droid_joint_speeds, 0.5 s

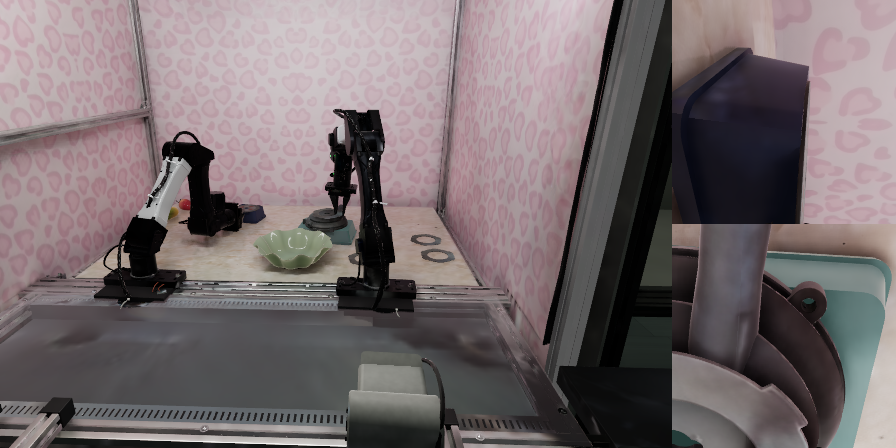R joints 16 119 101 -70 -3 19, 391 -180 96, 1 7 -100, -4 -100 -7, 20. L joints -13 135 46 83 -1 -90, 501 193 44, 97 -21 -12, 12 -2 99, 11. Camera -998 -292 536, 94 8 -33, 9 -100 0

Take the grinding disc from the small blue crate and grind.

[0.00, 0.00, 0.00, 0.00, 0.00, -0.01, 0.90, 0.00, 0.00, 0.00, 0.01, 0.00, 0.00, 1.00]
